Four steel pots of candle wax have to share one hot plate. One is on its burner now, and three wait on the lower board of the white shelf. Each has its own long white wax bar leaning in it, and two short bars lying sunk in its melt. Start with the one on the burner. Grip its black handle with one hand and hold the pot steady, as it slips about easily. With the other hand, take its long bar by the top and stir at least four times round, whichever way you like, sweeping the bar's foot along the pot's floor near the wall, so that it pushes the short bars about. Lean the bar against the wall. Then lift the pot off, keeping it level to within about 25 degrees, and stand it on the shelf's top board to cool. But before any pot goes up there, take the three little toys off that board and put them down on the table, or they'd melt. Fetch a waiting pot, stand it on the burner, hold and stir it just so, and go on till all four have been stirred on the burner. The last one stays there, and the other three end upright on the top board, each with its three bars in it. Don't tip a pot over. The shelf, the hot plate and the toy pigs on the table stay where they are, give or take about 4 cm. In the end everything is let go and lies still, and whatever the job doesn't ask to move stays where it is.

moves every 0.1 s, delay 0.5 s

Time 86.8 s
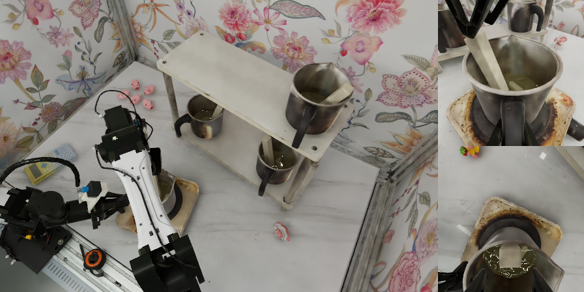C557 R450675345494595530599502511042 L435689330589531532534501406018

R501515499494500499500
R501513499495500499500
R501512499495500498500
R501512499495500498500
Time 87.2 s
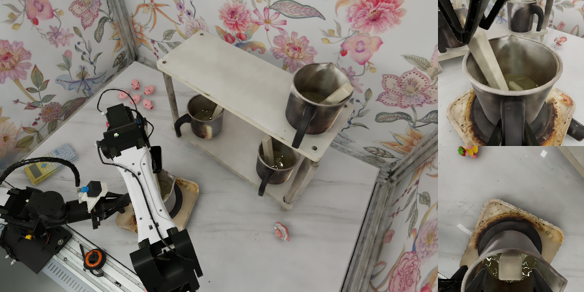C557 R450677347494596528599503511042 L435689330589531532534501406018

R501512499495500498500
R501512498495500499500
R502508498497500499500
R501503499
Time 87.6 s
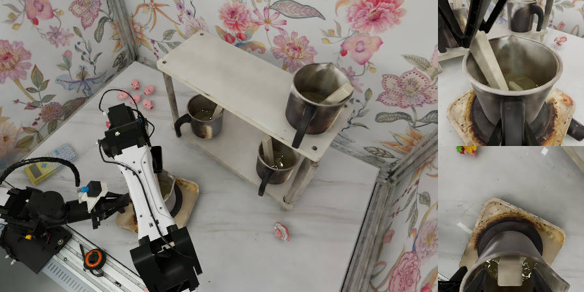C557 R450677347494596527599503511042 L435689330589531532534501406018

hold
hold
hold
R500501499500500500489
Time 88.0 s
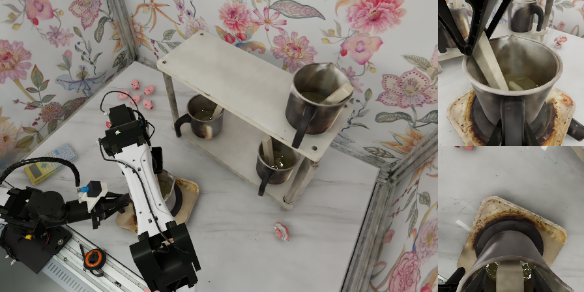C557 R451681347496597523599502511042 L435689330589531532534501406018

R500502499500500500489
R500502499500500500462
R499501499500500500468
R499500500501500500478
R499500500501500501478
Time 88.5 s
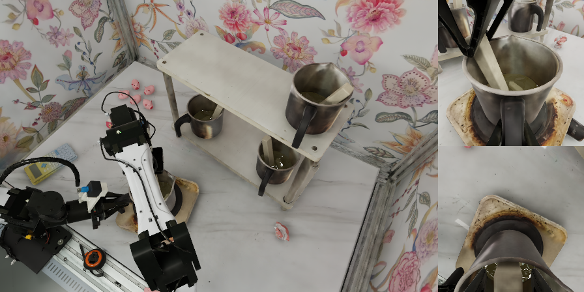C557 R451681347496597523599502511038 L435689330589531532534501406018

R500500500501500501478
R499499499503496502490
R498499498505492502490
R497498497508487504490
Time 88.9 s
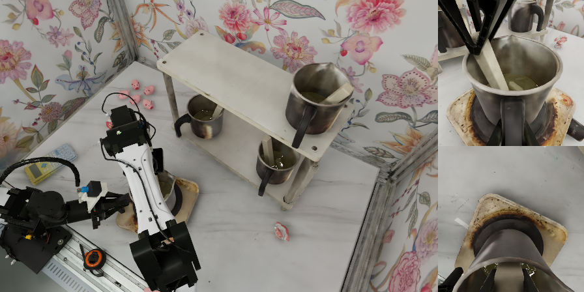C557 R451681347496597522599502511023 L435689330589531532534501406018

R496498497510483505490
R495498498512481507490
R494497499513479508490
R492497500513478508490
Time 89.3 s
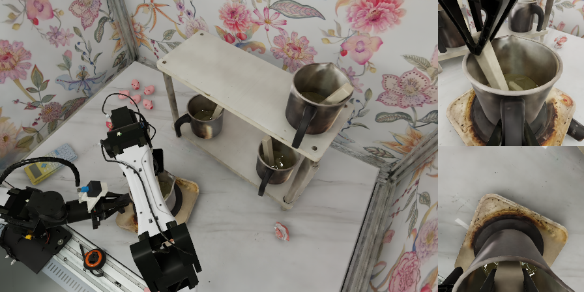C557 R451681346494597524599502513023 L435689330589531532534501406018

R490497502514478508490
R489496503513479508490
R488496504512481508490
R500496510509487506490
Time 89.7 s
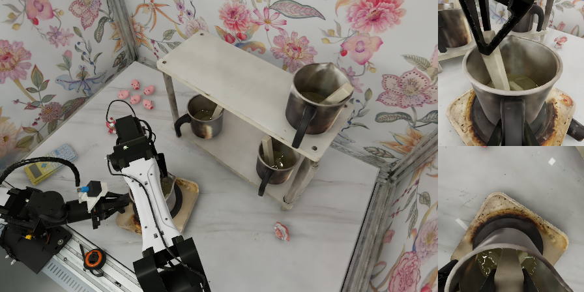C557 R452681343486594532596505529023 L435689330589531532534501406018

R513497514506491505490
R525497505504496503490
R531497494503499502490
R522497477502498500490
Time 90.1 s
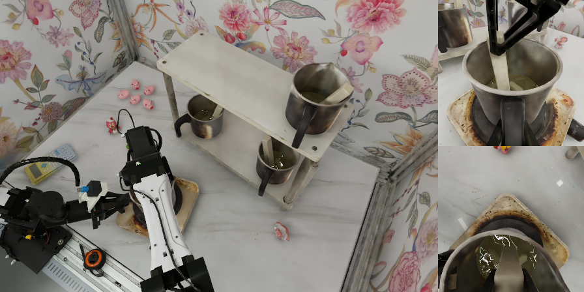C557 R452681341474589538588506546023 L435689330589531533534501406018

R515498465
R498498461501491499490
R487498461502485499490
R473497474502480499490
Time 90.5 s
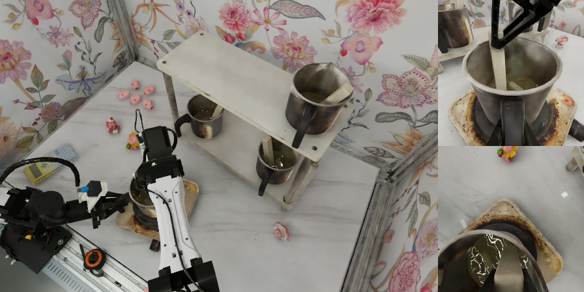C557 R458681343467586540585509551023 L435689330589531533534502406018

R463497485502477500490
R460497500501475501490
R460496510501475501490
R468496523501475502490
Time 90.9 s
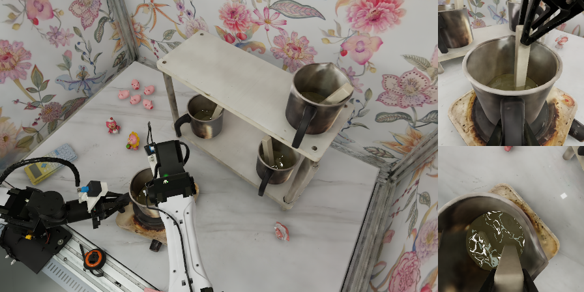C557 R461681333466585540583507555023 L435689330589531533534502406018

R474496528501474502490
R490496530501474502490
R503496529501473502490
R517497520502474503490 L501500498
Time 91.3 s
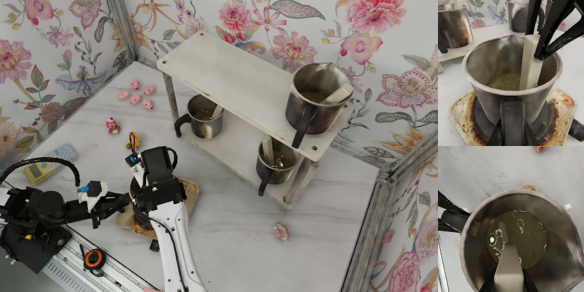C557 R452681332460586533570504572023 L435689330589531533534502406018

R526497510501475503490 L501500498
R529497490501481502490 L501500498
R530497480501487502490 L501499498
R521498468501492501490 L501499497
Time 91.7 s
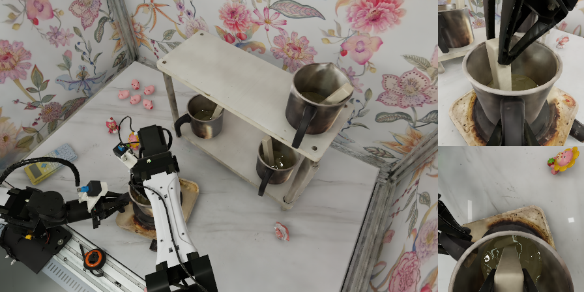C557 R448681343455586524552503586023 L434689330589531534535502406018

R518498458500495499490 L501499498
R503498457499498498490
R487498460
R474497474
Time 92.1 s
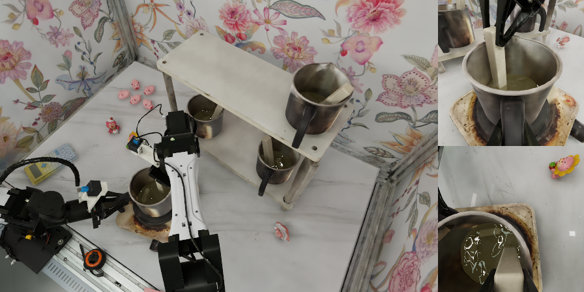C557 R457681345448584516535504593023 L434689330589531534535502406018

R464497483
R464497501
R468497513
R474496524497510502490
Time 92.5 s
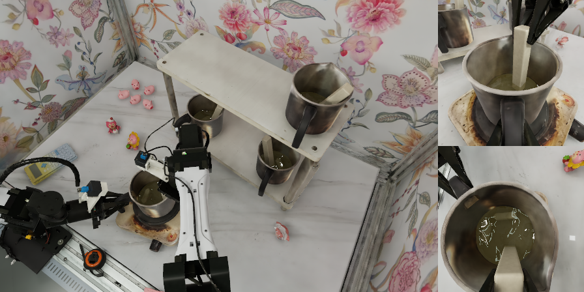C557 R461681333448584516533502595023 L435689330589531533534502406018

R477496533497517503490
R492496537497523503490
R505496539497526503490
R522496532498528502490
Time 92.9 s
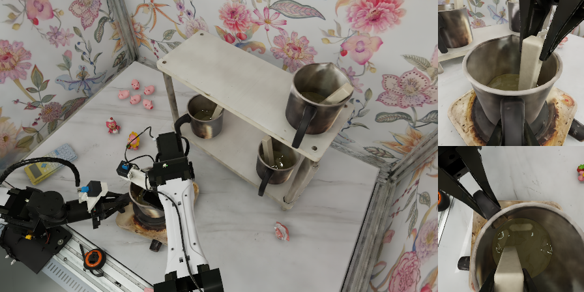C557 R451681331450585516531501595023 L435689330589531533534502406018

R533497526499529501490
R539497512500530501490
R539497497500529500490
R530497492499522499490
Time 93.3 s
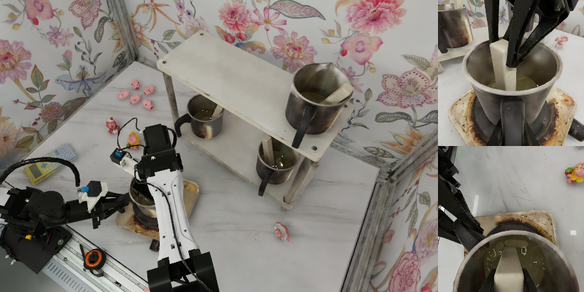C557 R447681339452585520546505589023 L435689330589531533534502406018

R521497486499521498490
R512497484499519499490
R509497479499519500490
R506497483498515499490
